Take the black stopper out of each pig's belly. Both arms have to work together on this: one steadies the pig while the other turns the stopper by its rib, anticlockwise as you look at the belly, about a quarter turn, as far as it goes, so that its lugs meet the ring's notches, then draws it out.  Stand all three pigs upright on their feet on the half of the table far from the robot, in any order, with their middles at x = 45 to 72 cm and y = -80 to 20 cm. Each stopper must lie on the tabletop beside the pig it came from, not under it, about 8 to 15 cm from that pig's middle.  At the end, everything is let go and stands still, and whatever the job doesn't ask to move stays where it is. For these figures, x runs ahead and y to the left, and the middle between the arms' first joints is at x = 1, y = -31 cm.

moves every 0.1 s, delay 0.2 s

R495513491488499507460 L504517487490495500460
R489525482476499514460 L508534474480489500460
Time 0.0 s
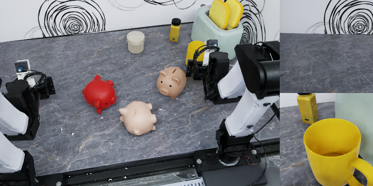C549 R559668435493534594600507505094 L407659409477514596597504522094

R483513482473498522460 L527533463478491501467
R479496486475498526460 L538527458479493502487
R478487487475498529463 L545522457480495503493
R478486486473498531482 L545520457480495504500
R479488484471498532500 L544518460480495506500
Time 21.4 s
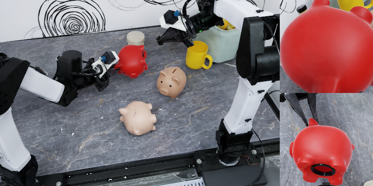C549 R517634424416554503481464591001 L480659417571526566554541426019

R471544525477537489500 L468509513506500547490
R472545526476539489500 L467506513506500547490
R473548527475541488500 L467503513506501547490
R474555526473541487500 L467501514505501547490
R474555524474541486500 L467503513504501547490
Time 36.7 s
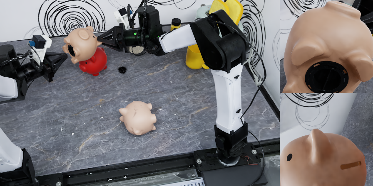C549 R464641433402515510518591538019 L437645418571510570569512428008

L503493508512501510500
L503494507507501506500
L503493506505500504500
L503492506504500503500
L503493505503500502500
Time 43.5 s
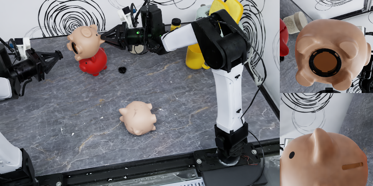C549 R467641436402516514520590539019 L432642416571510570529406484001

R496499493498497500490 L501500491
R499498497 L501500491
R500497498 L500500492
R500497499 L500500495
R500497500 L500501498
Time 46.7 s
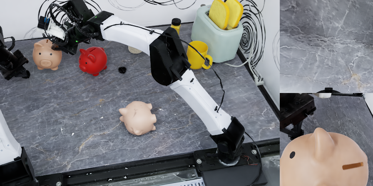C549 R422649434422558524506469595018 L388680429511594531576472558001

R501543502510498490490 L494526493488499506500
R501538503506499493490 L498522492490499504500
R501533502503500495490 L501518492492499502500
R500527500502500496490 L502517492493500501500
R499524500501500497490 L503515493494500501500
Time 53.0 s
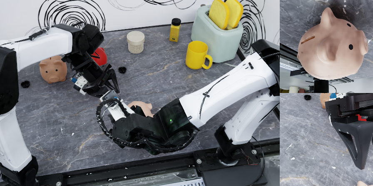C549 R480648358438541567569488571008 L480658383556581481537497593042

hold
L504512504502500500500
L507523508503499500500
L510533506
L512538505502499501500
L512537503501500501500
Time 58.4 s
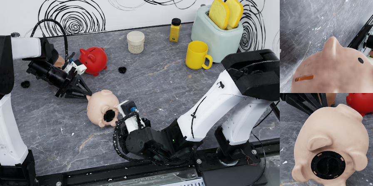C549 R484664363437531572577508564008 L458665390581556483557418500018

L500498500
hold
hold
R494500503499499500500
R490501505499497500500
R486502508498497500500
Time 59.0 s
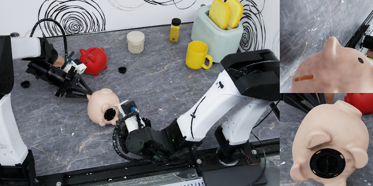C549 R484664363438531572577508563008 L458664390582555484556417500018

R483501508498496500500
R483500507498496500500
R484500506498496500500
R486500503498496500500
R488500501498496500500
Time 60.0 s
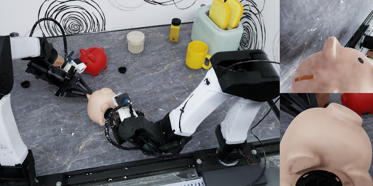C549 R480667371440534573579508561008 L458664390582555484556417500018

R494498496500497501500
R494499496500497500500
R494498496500497500500
R495498496499497500500
R496499497
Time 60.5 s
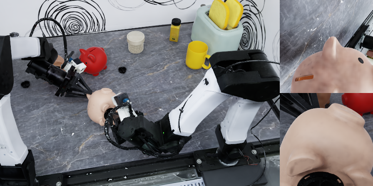C549 R479667371440534573579508561008 L458664390582555484556417500018

R498499498
hold
hold
hold
hold
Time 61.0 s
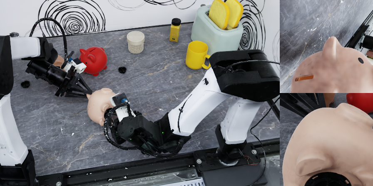C549 R478667370438534571577509563008 L458664390582555484556417500018

R499499502
R497499505501500501500
R497500506
R497501506
R498503504
R498504502
R499503502
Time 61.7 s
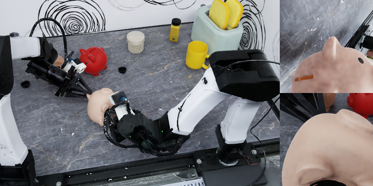C549 R477666371438533571577509563008 L458664390582555484556417500018

R499503503
R499503503
R498503503
R498504503
R498503503
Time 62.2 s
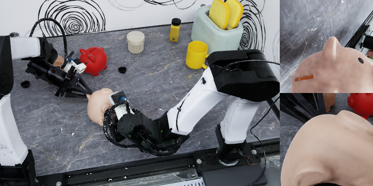C549 R476666372437533571577509564008 L458664390582555484556417500018

R498503504
R498503504
R498503504
R498503503
R498502503
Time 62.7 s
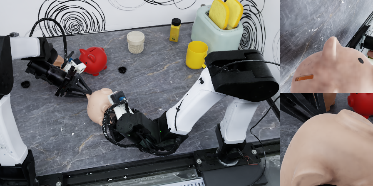C549 R476667372438533571577509564008 L458664390582555484556417500018

R498501502
R499501502
R499500502
R499500502
hold
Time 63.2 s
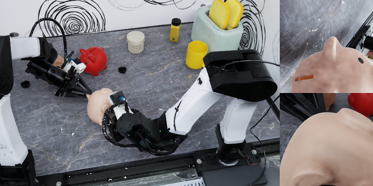C549 R476668373438534571577508564008 L458664390582555484556417500018

hold
hold
hold
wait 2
R500499500502500498492
R500499500503499497492
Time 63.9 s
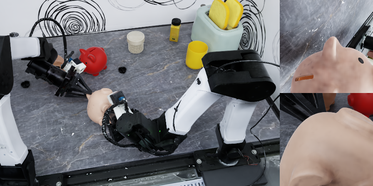C549 R476668373438534571577509564008 L458664390582555484556417500018

R500500500509496490500
R500500500514494485500
R500500500525488473500
R500499500533484463500
R501499500542479452500
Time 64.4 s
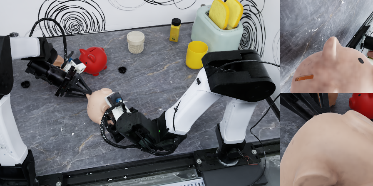C549 R475668373438533571574496567001 L458664390582555484556417500018

R501499500548476446500
R501500500551475442500
R501500500552475441500
R501499500549477445500
R501500501545478449500
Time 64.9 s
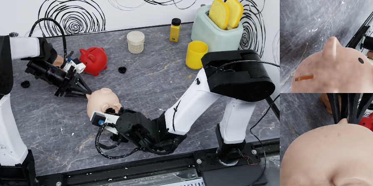C549 R475667373438533571540436565001 L457664391582555485556417500018

R501500500536483459500
R502500500529486467500
R502500501520491478500
R502499501514494485500
R502500500508497491500
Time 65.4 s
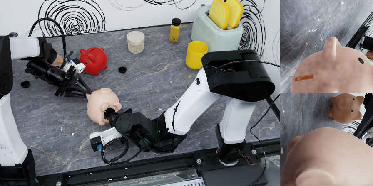C549 R475667373438533571480406526001 L457664391582555485556417501018

R503500500505499494500
R505501498503500495500
R507501496503500495500
R512500494503501495500
R518500492503502494500
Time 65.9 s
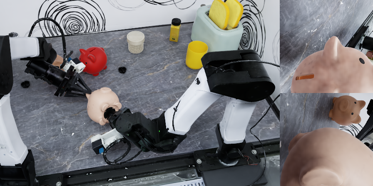C549 R475667373438533571469406516001 L457663391582555485555417500018

R523497485503502494500
R527495480502501495500 L498502501
R526495477502500496500 L497504503
R525495477502499496500 L494506508504499503490
R521499484502500496500 L494505510505499503490
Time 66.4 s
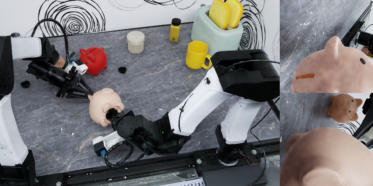C549 R477664370439532572469406516001 L460662388583552481553415503018

R518502492501501497500 L499500504
R516506498501502496500 L503497501
R514507499501501496500 L504496499
R512507499501501497500 L504496499
R511506499 L504496499
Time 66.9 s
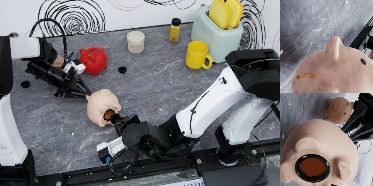C549 R481661364437532571469406514001 L457665390581557484558418500018

R511506498 L503496499
R510506498 L503496500
R509505499 L502496500
R505502500 L502497500
R503501500 L501497500
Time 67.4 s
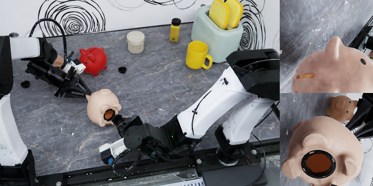C549 R483662363438532572467407513001 L457665390581557484557418500018

L501498499
hold
hold
hold
hold
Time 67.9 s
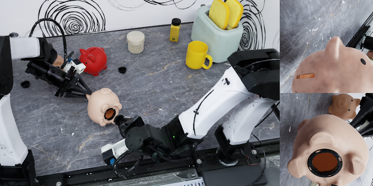C549 R484662363439532572466407513001 L458664390582555484556417501018

R506510506495497494500 L507499513510504501490
R513519512491495489500 L515498526519507502490
R522523526486496486500 L527494540530512503490
R528525535483498485500 L533494548537516504490
R531524539482499485500 L535496553541517505490
R531524537481498485500 L534500556543517506490
R531525536480497484500 L534503557543517507490
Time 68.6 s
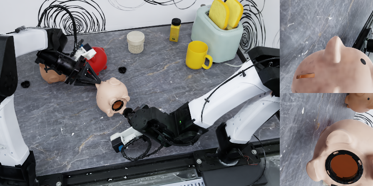C549 R492665375444546569460412526001 L467658400581558490554421472018

R531525535479497485500 L534503559545517507490
R529522534479497486500 L536501561547517506490
R525515535479497488500 L536501561548517506490
R524513536479497489500 L537500562549516506490
R525516537479497489500 L538500564549516506490
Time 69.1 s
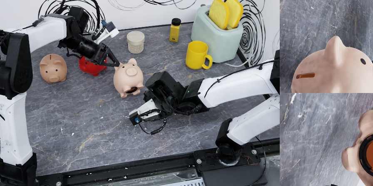C549 R507672393460567563452426548001 L480654415578562500545444431018

R528519535478498488500 L539501565550516505490
R529519534477498489500 L540501566551516505490
R529518534477499490500 L540502566553516504490
R530518534477500490500 L542502567555516503490
R530519534477501490500 L537509559553514502490
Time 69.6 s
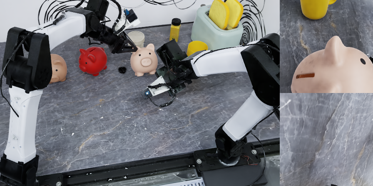C549 R522677415479586547450449570001 L497652436579559516524494403018

R531519534476502491500 L531515551551513502490
R526518535479502493500 L521523538542510503490
R522517534482502495500 L515524532537507502490
R514519522486500497500 L509523525528504502490
R509522513488499499500 L505524519522502501490
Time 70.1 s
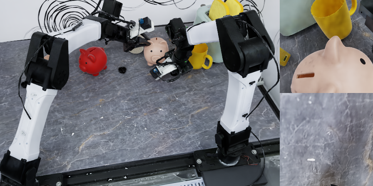C549 R534682436494595530453471583001 L509657450583550525503541409018

R505523499489498500500 L504524516515500501490
R503522494491498500500 L503526514511499501490
R501517493493498501500 L502523513509498501490
R501514493494498502500 L501521511507497501490
R500513493494498502500 L501517511507497501490
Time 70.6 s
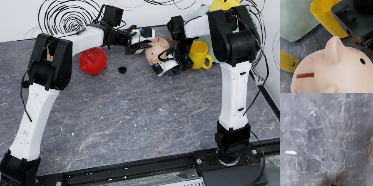C549 R537687442498597522454479586001 L510662453584546528498554416017

R500513493494498502500 L501515512507497501490
R501513493493498502500 L502513512507497501490
R501513493493498502500 L501513512506497501490
R501513493494498502500 L501514511506497501490
R500510494495498501500 L501514511506497501490
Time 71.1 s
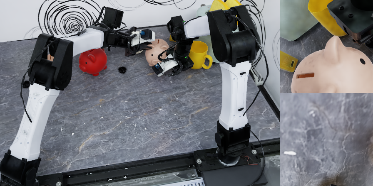C549 R537687443498597523454479586001 L510664453584546528498555416017

R499504495497499501500 L501512510506497501490
R499502497 L502507508505498500490
L502500506504499500490
L502497504503499499490
L501496502
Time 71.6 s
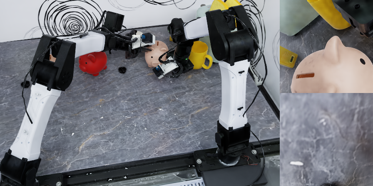C549 R537690441496598518453482586001 L510668454583547531499557418017

L500497501
hold
hold
hold
hold
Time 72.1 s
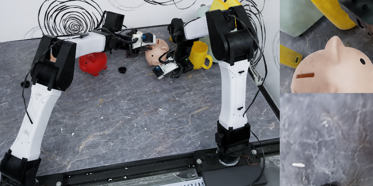C549 R537691441496598518453482586001 L511668456583545533500560420017

L500498499
L500498499
L500498499
L500498499
L500498499
L500498499
R500499500500500500514 L500498499500501500525
R501499500500500500509 L500497499500501500525
R500499500500500500506 L500497500500501500521
L500497500
L500497500
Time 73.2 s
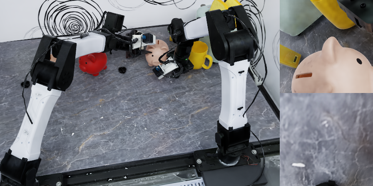C549 R537691441496598518453482586010 L511668455583545533500559419041

L500498500
L500498501
R501494497499500499500 L492492501502498501500
R502489494497500499500 L485488501502496501500
R503480495498500499500 L474480491502493503500
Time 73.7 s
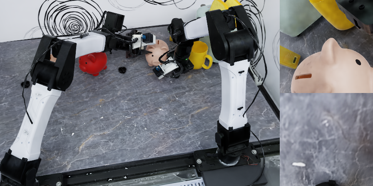C549 R537691441496598517453483586009 L511668455583545532500559419041

R503472497500500500500 L464470483502490505500
R506468495 L450455481504486506500
R510464493504501501500 L442447482506484506500
R513463491504501501500 L436450481506483507500
R514465489504501501500 L435459478503482508500
